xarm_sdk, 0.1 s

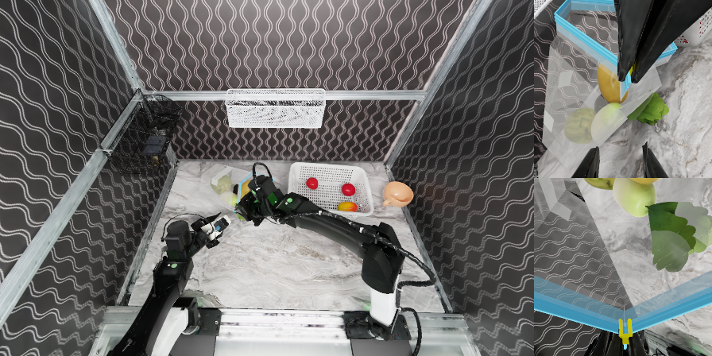R 311 155 215, 31 71 -63, -41 -49 -77, 7. L 289 219 185, 82 -48 -31, -56 -59 -57, 33. Camera -97 38 884, 64 2 -77, 2 -100 -1
right.set_servo_cartesian([311.2, 154.8, 215.1, -129.3, 8.0, -29.9])
right.set_gripper_position(65)
left.set_servo_cartesian([288.5, 218.6, 184.6, -118.2, -49.3, -98.2])
left.set_gripper_position(301)

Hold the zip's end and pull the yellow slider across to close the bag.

right.set_servo_cartesian([311.8, 153.6, 213.6, -129.4, 7.9, -30.1])
right.set_gripper_position(0)
left.set_servo_cartesian([276.7, 207.0, 198.9, -93.5, -39.7, -126.0])
left.set_gripper_position(307)
